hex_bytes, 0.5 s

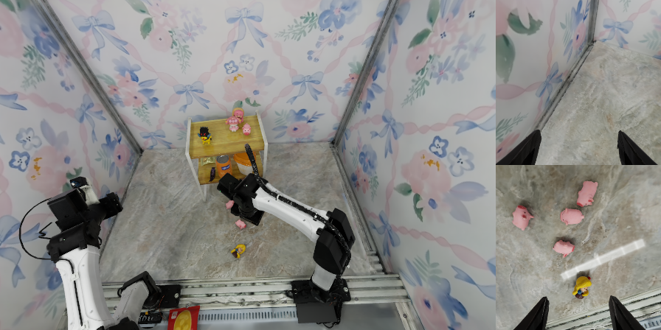R -23 723 331, -2 99 16, 89 9 -44, 57. L -513 611 338, -36 57 74, 90 0 44, 77. Camera 892, -3 78 62, 100 3 0

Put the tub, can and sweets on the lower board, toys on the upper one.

5FE83AA976A85F995C61380080080080080080029E
